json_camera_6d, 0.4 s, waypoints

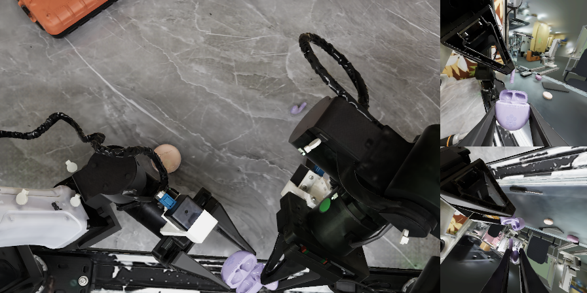R 61 147 545, -58 66 48, 82 49 31, 14. L 18 147 601, 80 56 -20, -60 75 -30, 49. Camera 803, 0 -29 -96
{"right": {"position": [0.061, 0.147, 0.545], "rotation": [0.029, -0.572, 0.820, 0.817, 0.486, 0.311], "gripper": 0.014}, "left": {"position": [0.018, 0.147, 0.601], "rotation": [0.015, -0.359, -0.933, -0.597, 0.745, -0.296], "gripper": 0.049}}

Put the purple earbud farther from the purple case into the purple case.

{"right": {"position": [0.058, 0.143, 0.556], "rotation": [-0.018, -0.588, 0.809, 0.787, 0.491, 0.374], "gripper": 0.008}, "left": {"position": [0.018, 0.147, 0.601], "rotation": [0.014, -0.358, -0.934, -0.597, 0.746, -0.295], "gripper": 0.039}}
